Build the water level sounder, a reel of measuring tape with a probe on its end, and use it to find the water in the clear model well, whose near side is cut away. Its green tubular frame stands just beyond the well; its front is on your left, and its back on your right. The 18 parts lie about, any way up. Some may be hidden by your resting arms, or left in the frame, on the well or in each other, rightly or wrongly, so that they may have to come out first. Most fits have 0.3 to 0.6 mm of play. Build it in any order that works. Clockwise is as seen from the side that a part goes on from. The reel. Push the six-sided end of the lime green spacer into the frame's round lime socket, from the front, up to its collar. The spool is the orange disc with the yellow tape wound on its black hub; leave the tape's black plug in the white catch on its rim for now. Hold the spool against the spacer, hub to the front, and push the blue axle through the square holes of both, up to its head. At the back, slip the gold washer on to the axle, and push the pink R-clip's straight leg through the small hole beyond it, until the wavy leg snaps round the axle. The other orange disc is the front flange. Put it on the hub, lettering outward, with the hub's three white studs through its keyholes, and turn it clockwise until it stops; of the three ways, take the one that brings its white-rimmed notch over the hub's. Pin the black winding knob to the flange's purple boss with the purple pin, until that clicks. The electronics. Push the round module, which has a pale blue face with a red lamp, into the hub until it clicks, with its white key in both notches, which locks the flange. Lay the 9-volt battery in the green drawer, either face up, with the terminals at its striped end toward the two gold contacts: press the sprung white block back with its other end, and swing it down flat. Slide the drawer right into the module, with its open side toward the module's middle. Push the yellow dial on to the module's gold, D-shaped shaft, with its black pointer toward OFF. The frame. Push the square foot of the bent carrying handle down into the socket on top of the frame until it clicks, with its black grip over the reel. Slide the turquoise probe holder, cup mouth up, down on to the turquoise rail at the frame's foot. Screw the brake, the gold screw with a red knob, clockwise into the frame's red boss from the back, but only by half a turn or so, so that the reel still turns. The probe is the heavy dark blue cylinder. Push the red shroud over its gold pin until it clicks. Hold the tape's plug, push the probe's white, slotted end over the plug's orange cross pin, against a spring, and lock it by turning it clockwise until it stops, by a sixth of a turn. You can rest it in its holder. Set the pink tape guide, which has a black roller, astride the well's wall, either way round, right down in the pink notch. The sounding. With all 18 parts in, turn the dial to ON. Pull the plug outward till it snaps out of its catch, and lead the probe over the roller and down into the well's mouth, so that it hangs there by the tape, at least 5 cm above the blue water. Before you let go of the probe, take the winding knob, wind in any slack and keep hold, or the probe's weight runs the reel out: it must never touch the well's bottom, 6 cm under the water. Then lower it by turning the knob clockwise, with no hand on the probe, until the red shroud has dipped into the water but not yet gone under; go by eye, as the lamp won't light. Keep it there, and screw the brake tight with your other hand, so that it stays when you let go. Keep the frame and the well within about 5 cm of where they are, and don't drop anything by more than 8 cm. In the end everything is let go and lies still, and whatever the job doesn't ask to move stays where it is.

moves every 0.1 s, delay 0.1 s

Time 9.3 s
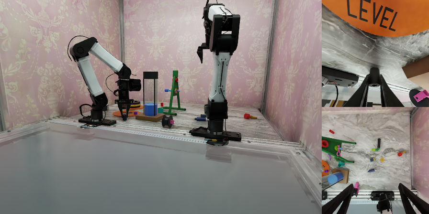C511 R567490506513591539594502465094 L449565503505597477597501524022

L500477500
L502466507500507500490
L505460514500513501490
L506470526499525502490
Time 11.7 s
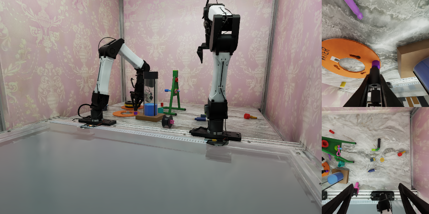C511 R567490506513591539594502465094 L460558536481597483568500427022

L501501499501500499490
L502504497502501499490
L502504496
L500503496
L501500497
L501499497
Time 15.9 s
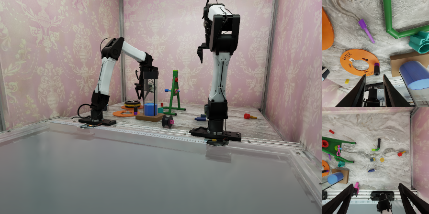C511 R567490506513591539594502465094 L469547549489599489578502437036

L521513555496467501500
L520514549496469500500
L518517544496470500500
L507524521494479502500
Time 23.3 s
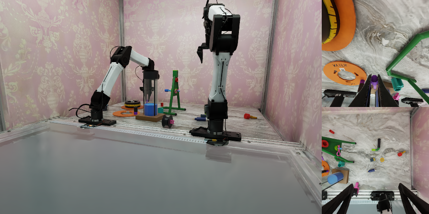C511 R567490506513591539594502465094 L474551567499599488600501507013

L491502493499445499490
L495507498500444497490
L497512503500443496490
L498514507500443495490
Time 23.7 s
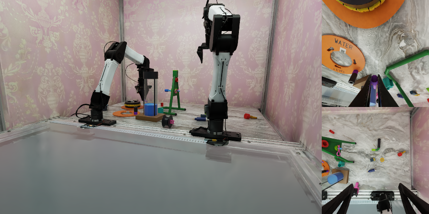C511 R567490506513591539594502465094 L470550563503599488587503549013

L498517512500444494490
L498519515500446493490
L498525517500452493490
L499529519500458493490
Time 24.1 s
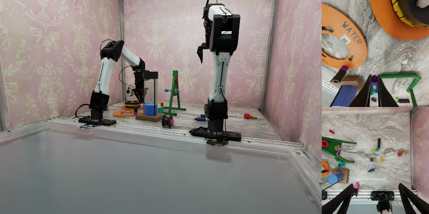C511 R567490506513591539594502465094 L466555563510599492550502586013

L503531516500472494490
L506530514501483495490
L507522511501491496490
L506518507499495497490
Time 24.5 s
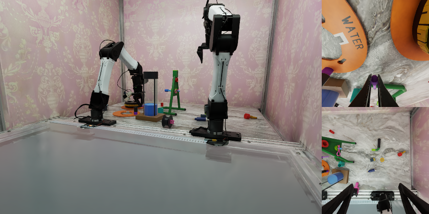C511 R567490506513591539594502465094 L465562566515599497525499597013

L504515505498497497490
L503515502497498498490
L502515501497499499490
L501515500496499499490
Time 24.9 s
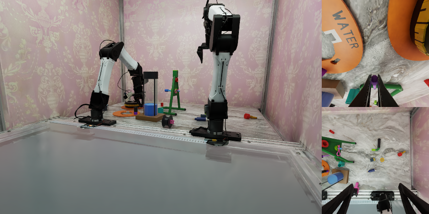C511 R567490506513591539594502465094 L466562567517599499523497597013

L500513500497499499490
L500508500
L501502500
hold
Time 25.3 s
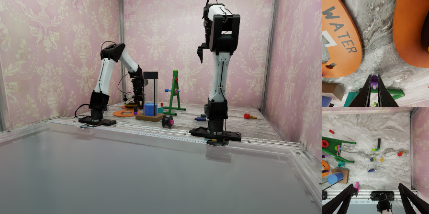C511 R567490506513591539594502465094 L466566567518598496522500598013

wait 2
L500502500
L500503500
L500505500
L500506499
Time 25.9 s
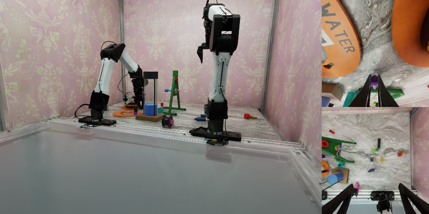C511 R567490506513591539594502465094 L466566567518598497522499598013

L499505499
L500504499
L500502499
hold
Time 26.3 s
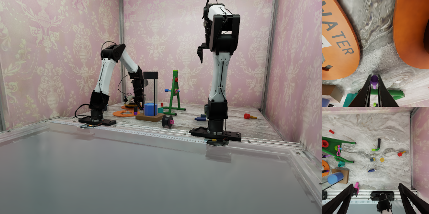C511 R567490506513591539594502465094 L466567567518598497522499598013

hold
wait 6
L500500500500500500515
L499500500500500500515
L499500500500500500513
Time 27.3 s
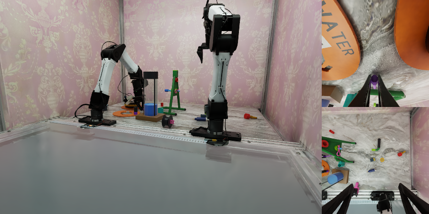C511 R567490506513591539594502465094 L466568567518598496522500598020

hold
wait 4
L499489501
L497478501
L494465502502507499500
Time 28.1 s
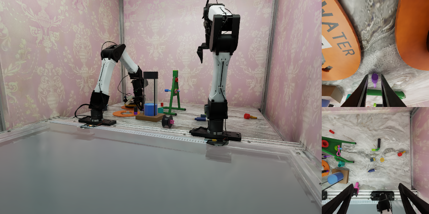C511 R567490506513591539594502465094 L466568567518598496522500598027

L491452505504515498500
L489454506509528495505
L489461504511538493505
L489473500513546493500
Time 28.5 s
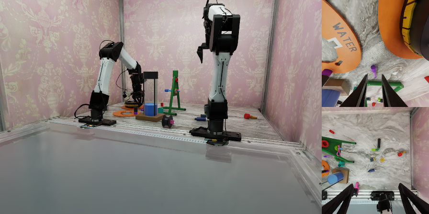C511 R567490506513591539594502465094 L463559569519598497535496594030

L491480500515551492500
L493483501518554491500
L494484501520556490500
L497486503523557489500
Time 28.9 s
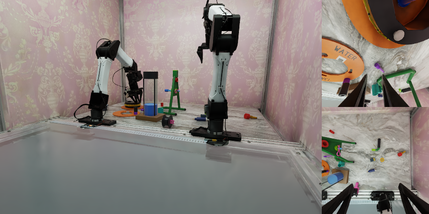C511 R567490506513591539594502465094 L460556568524597496571485569031

L499487504525557488500
L501488505527557488500
L502489506529557488500
L503489507530557487500
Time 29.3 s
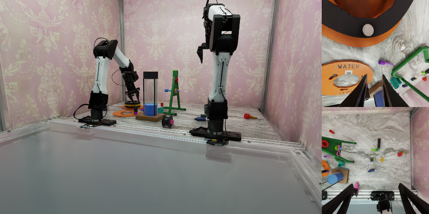C511 R567490506513591539594502465094 L458556567532595497593469522031

L503490507531557487500
L504490508533557487500
L505490507533556486500
L505489507534556486500
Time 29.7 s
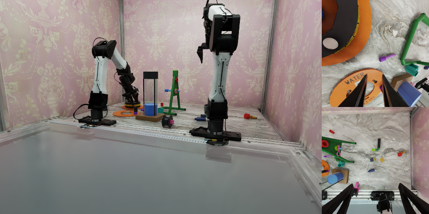C511 R567490506513591539594502465094 L457558566541591497586460467031

L505488507534556485500
L505489507534556485500
L505491505533556485500
L504493505532555484500
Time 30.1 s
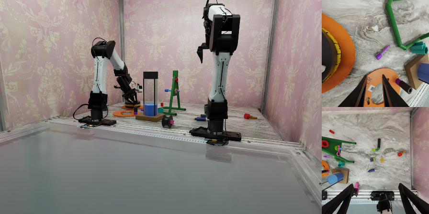C511 R567490506513591539594502465094 L456557567552585496546469417031

L504493505531554483500
L506491507529551482500
L508490506528548481500
L515497502520535485500
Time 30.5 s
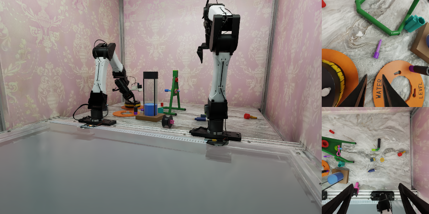C511 R567490506513591539594502465094 L456558568559581490504486401031

L519504498513522489500
L517501498508512492500
L513498500506507493500
L510496501504504494500
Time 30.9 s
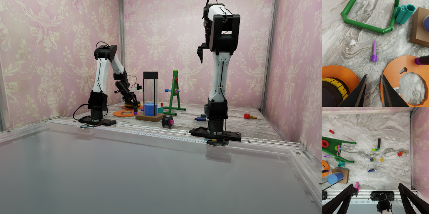C511 R567490506513591539594502465094 L458560568562578486482497402031

L508496501503503495500
L507496500502502495500
L507495500501502495500
L506496500501502496500
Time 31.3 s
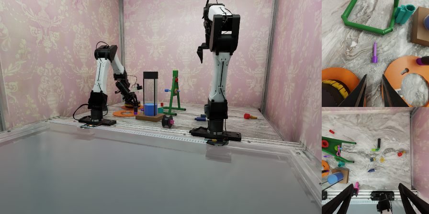C511 R567490506513591539594502465094 L459560568563577487481499402031

L505497500501501497500
L503498500
L501499501
hold
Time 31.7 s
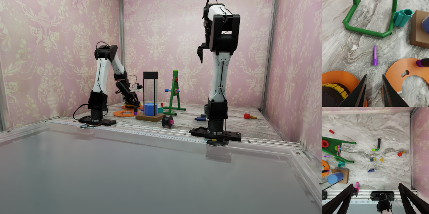C511 R567490506513591539594502465094 L460560568565575487479501402031

hold
hold
L505505499
L510509498
L510509497
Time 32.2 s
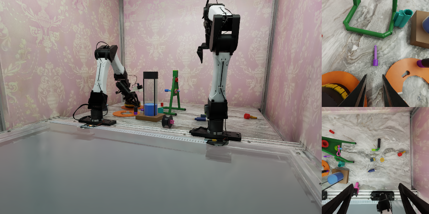C511 R567490506513591539594502465094 L461560568565575487479502402031

L510510499
L509510501
L509511501
L507509500
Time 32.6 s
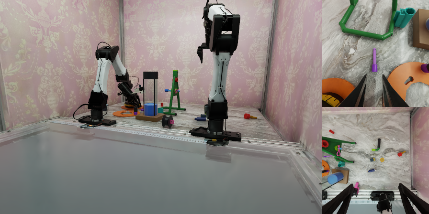C511 R567490506513591539594502465094 L464563567565575487478502403031

L506507501
L506507501
L507508501
L507509500
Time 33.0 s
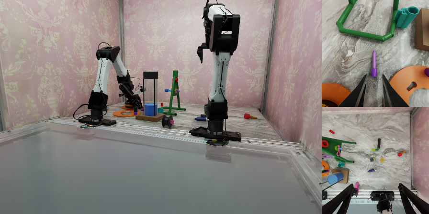C511 R567490506513591539594502465094 L466564566565574486478502403031

L506508501
L503505501
L501503501
L500502501
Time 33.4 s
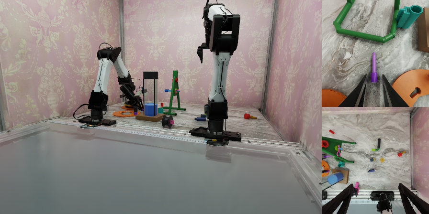C511 R567490506513591539594502465094 L468566566565574486478501403031

L500502501
L500502501
L500502500
L499502500
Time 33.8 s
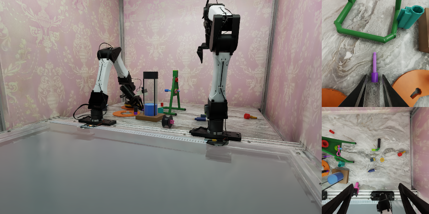C511 R567490506513591539594502465094 L468566566565574487479501402031

L499502500
hold
hold
L499501501500500501469
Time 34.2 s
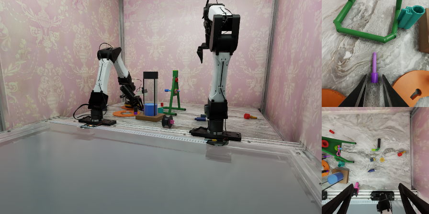C511 R567490506513591539594502465094 L468566566565574486480500402031

L499500501500500501469
L499500500500501501488
L499500501500500501488
L500500501500500500488
L500500502
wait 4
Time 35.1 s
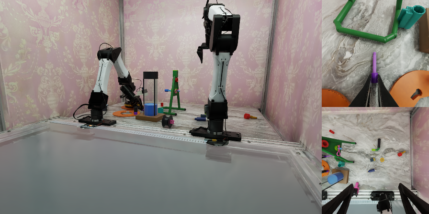C511 R567490506513591539594502465094 L468566566565574486480500402013

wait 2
L499489500
L500477500
L499464497495494502490
L498454493490488504490
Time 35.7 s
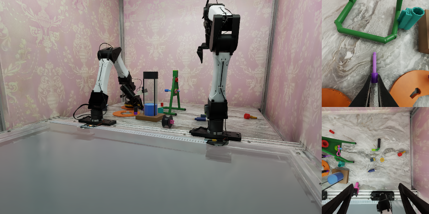C511 R567490506513591539594502465094 L468564567565575486480498402013

L496455486481477508490
L495461480473469511490
L495471475467463513490
L494476473463460514490
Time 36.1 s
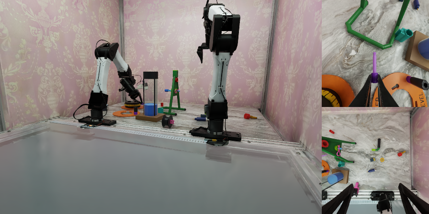C511 R567490506513591539594502465094 L468555564562577486501481402013

L494476474463458515490
L493476475463457515490
L493475475463456515490
L494474475463456515490
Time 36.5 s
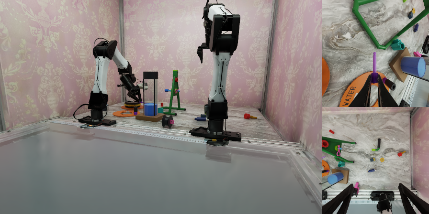C511 R567490506513591539594502465094 L466551558557580480541452423013

L494473475463456515490
L494473475463457515490
L494474474463457516490
L494474473463457516490
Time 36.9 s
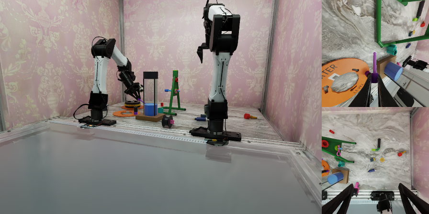C511 R567490506513591539594502465094 L464546552555580475573440467013

L494474472462457515490
L494473472462457515490
L495473472463457514490
L496473473463458513490
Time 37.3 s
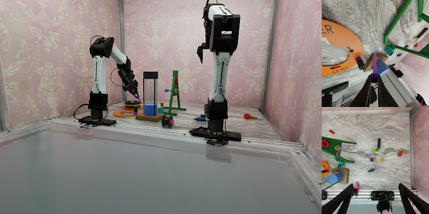C511 R567490506513591539594502465094 L462542546553579469585451519013

L496474472464459513490
L496476472464460512490
L495483472465461512490
L495491472466463511490
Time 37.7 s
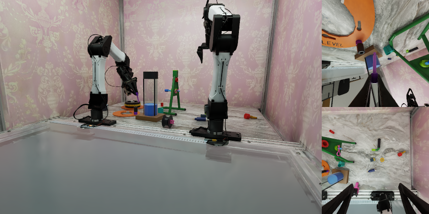C511 R567490506513591539594502465094 L462537541555576466574474561013

L496504478474473507490
L498513485483483504490
L500509491491490501490
L501503496496494499490
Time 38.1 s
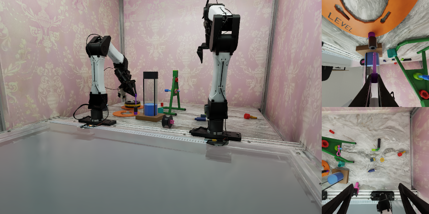C511 R567490506513591539594502465094 L460539536557573462559496581013

L501498497497496499490
L501497495497497499490
L500496494496497499490
L500497494496497499490
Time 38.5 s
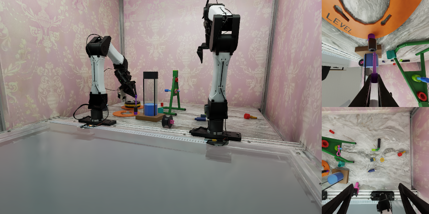C511 R567490506513591539594502465094 L460540536557573463557496582013

L500497494497498499490
L499497495
L499496496
L499496497
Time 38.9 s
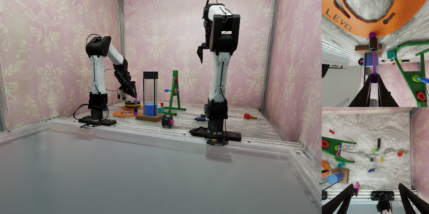C511 R567490506513591539594502465094 L460540535559572463556498583013

L499498497
L499499498
hold
hold
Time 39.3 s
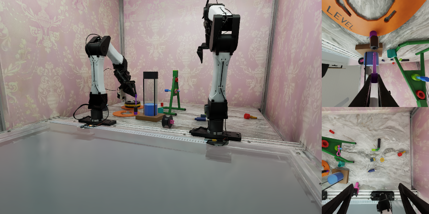C511 R567490506513591539594502465094 L460539535559572463555498583013

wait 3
L500502500
L500504500500500501490
L500505500500501502490
L500506501
L500507501501501503490
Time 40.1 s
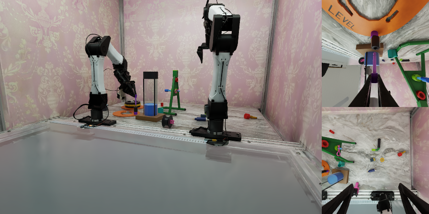C511 R567490506513591539594502465094 L460540534559571462555499583013

L500509501501501504490
L500511501501501504490
L499512502502501504490
L499512503502501503490
L499512503502501503490
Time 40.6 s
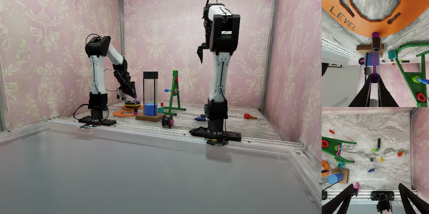C511 R567490506513591539594502465094 L460541534558572462554501584013

L500513503502501503490
L500513503502501503490
L500512504502502503490
L500510504502502503490
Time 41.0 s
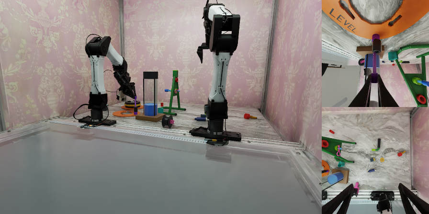C511 R567490506513591539594502465094 L460542534558572462554501584013

L500510504502502503490
L500510504502502503490
L500510504502502503490
L500510504502502503490
L499510504502502503490
L499510504502502503490
L499510504502502503490
L499510504502502503490
L499510504502502503490
L499510504502502503490
L499510504502502503490
L499508505503501503490
L500507505503501503490
L500506505503501503490
L501505506504501503490
L501503507504501503490
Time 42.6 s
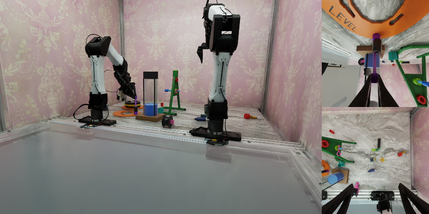C511 R567490506513591539594502465094 L460542533558572462554502584013

L501502507505501503490
L500502508505500502490
L499502508505500502490
L498502508506500502490
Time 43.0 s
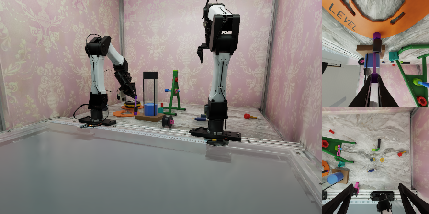C511 R567490506513591539594502465094 L461542533557572461553503585013

L498502508506500502490
L498502508506501502490
L498502506505501501490
L499502505503501501490
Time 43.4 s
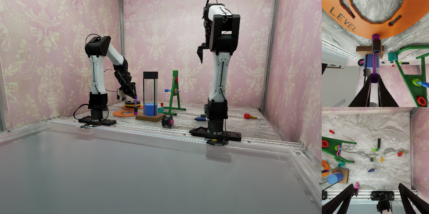C511 R567490506513591539594502465094 L460542534557573463553502585013

L500502504503501500490
L501501503
L501501502
L501501503502502500490
L501501503
L501501504
L501501503500502500490
